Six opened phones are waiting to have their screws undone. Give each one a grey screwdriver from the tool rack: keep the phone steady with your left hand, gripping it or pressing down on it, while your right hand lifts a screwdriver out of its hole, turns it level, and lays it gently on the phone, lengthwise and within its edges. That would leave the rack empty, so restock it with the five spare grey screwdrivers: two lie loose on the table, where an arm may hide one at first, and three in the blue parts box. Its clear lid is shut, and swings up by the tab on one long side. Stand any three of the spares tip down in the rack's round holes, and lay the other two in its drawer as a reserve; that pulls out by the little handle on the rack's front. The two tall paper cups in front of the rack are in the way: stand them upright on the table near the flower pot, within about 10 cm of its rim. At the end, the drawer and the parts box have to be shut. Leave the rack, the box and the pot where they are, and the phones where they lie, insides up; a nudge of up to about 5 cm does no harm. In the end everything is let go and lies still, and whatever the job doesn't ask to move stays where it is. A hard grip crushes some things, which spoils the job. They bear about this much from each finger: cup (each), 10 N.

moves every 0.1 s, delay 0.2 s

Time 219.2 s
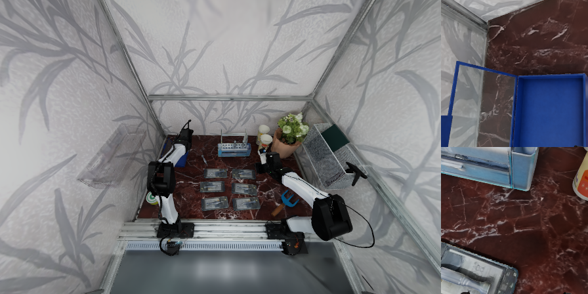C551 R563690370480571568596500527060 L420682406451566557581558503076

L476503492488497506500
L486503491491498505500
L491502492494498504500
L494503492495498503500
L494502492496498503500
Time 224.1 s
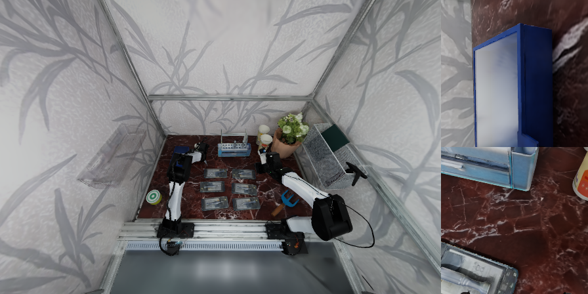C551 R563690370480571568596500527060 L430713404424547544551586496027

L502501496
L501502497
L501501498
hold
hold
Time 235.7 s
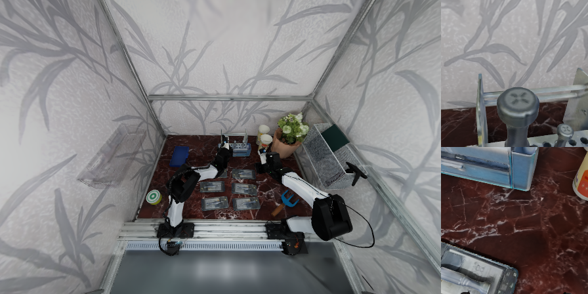C551 R563690370480571568596500527060 L510669403514510599599498486014

L502527517497501503500
L502535508496502503500
L501536505497502503500
L500525504
L498516503
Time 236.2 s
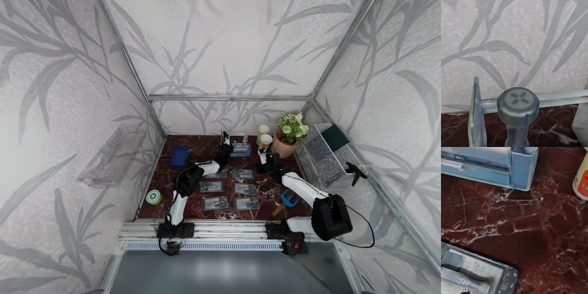C551 R563690370480571568596500527060 L511676410513513598599500486014

L497511502
L497511502
L497512502
L497513501
L498512500
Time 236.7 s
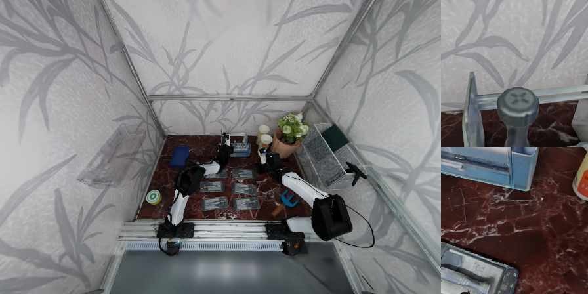C551 R563690370480571568596500527060 L511677410514512598599499486014

L499509499
L500504499
hold
hold
hold
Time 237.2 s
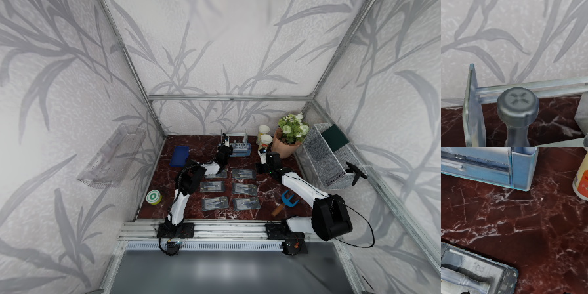C551 R563690370480571568596500527060 L510680410515513598599500485014

L498503500
L498505501
L497506502
L498505502
L499503501
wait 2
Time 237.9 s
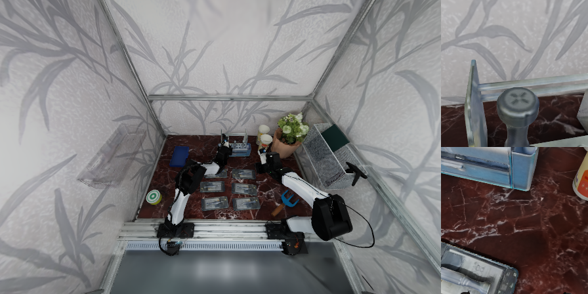C551 R563690370480571568596500527060 L510681411514513598599500486014

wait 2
L500504500
L500506500
L500506500
L500507500
L500507500
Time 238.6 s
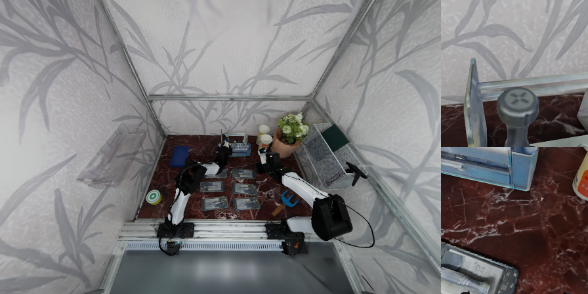C551 R563690370480571568596500527060 L510683411514514598599500485014

L500506500
L500507500
L500507500
L500505500
L500505501
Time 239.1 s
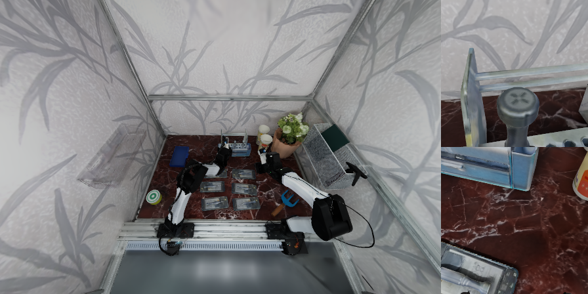C551 R563690370480571568596500527060 L510686411514514598599501485014

L500506501
L500505501
L500506501
L500506501
L500505501
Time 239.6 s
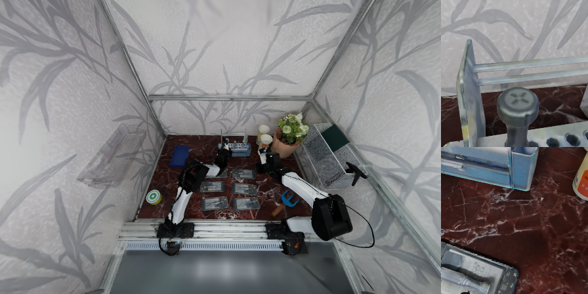C551 R563690370480571568596500527060 L510689411514514598599501485014

L500506501
L500507501
L500508501
L499507500
L499505500
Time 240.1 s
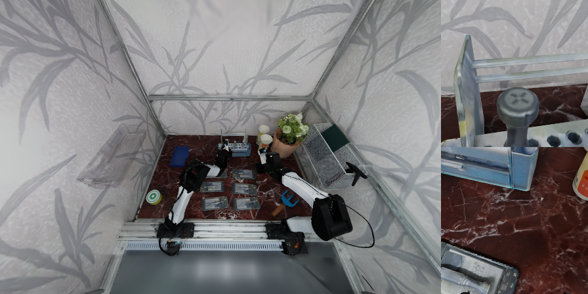C551 R563690370480571568596500527060 L510691411514512598599500485014

hold
hold
hold
L500501500499500500517
L500501500499500500517
L500501500499500500511
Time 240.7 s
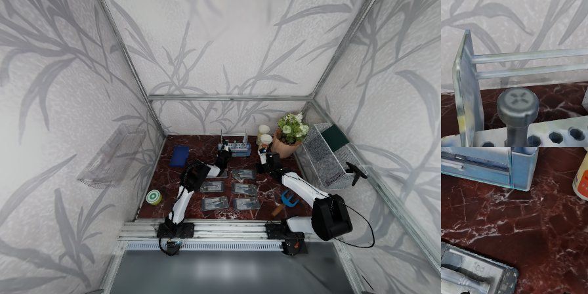C551 R563690370480571568596500527060 L510692411514513598599500485019

hold
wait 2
L498490493501499499500
L497479486503499497500
L496474475503499497500
L497462468505499495500
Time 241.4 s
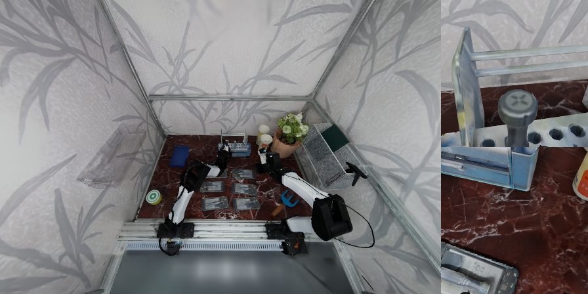C551 R563690370480571568596500527060 L509695410514516598599502485030

L494456461505501495500
L491459455505502495500
L472469454501505496510
L455478455498507497510
L444484455495508498514
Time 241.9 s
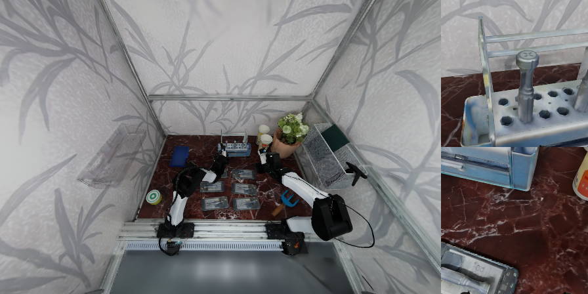C551 R563690370480571568596500527060 L503690394516519597598503483034

L437487459494508498509
L442492461493508499511
L449498461492510501507
L461501467492509501508
L469503472493508502505
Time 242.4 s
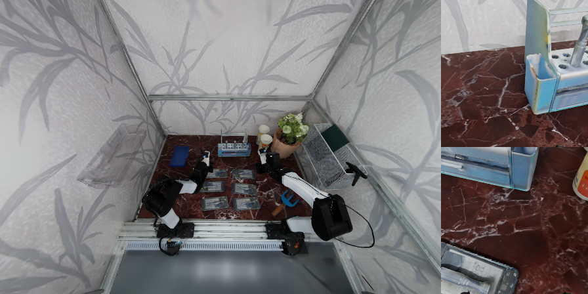C551 R563690370480571568596500527060 L474689377521529593598501478054

L482502481496506501500
L488502487497504501500
L496500492499503501500
L499496496
L501493498
